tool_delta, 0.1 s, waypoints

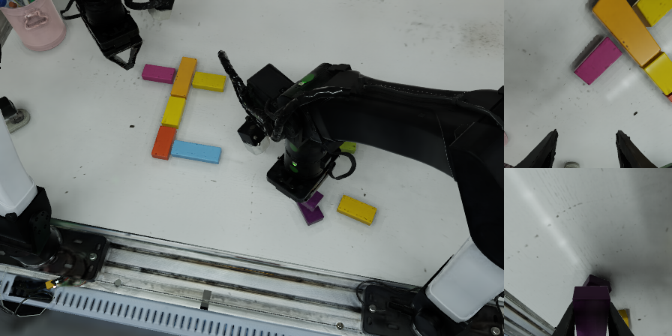R 75 672 288, 3 100 -3, 62 0 78, 28. L -232 629 528, -1 100 0, 54 0 -84, 54. Camera 720, 0 90 43, 100 0 0

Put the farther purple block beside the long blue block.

R499540485499503491489 L500500500500500501500
